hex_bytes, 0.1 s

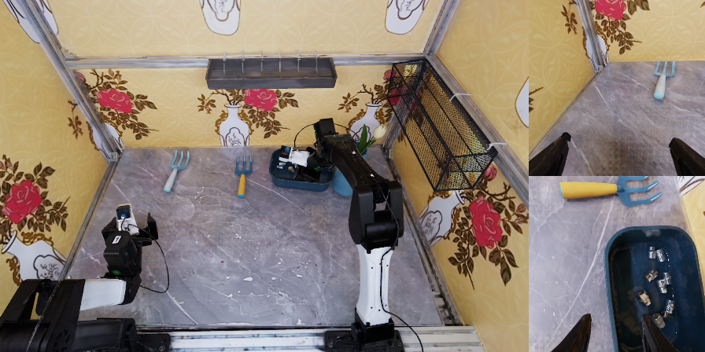R 109 747 636, -43 84 33, 26 -23 94, 47. L -411 751 456, -31 21 93, 95 16 28, 92. Camera 875, -1 77 64, 100 1 0

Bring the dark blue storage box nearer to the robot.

80C8208148347E47CC806800800800800800800000
